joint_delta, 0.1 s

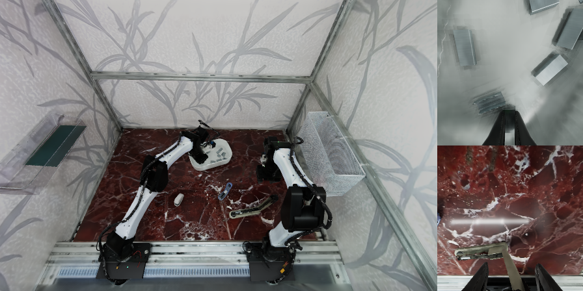R joints 0 92 75 -75 0 0, 276 -305 136, -2 0 -100, -1 -100 0, 50. L joints -30 152 140 -66 5 20, 467 10 17, 12 -17 -98, -78 -63 2, 12. Camera -130 -64 901, 63 -2 -78, -1 -100 3

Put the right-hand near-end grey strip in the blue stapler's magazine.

R500500500500500500501 L500487496498501499496
